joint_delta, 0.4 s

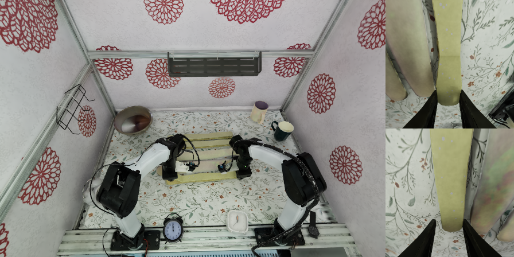R joints 23 104 67 -56 -1 -71, 281 -179 31, -2 -1 -100, 100 8 -2, 49. L joints -27 100 69 -63 0 57, 259 166 66, -4 2 -100, -100 -7 3, 35. Camera -119 70 892, 63 -2 -77, -3 -100 0

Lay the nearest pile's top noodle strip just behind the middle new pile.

R501499499509502496501 L497488507492502495489
